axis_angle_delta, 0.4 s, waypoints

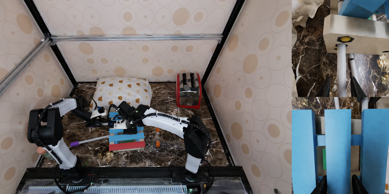R 216 49 148, 18 35 -92, 97 9 23, 41. L 283 221 89, -7 -66 -75, -98 -9 17, 32. Camera -151 -56 866, 64 -1 -76, -1 -100 0

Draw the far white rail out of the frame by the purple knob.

right position: 0.1 0.1 0.1; rotation: 0.16 -0.99 -0.02 0.4; gripper: 4.1
left position: 0.1 0.2 -0.4; rotation: 0.87 0.37 -0.33 1.1; gripper: 3.1
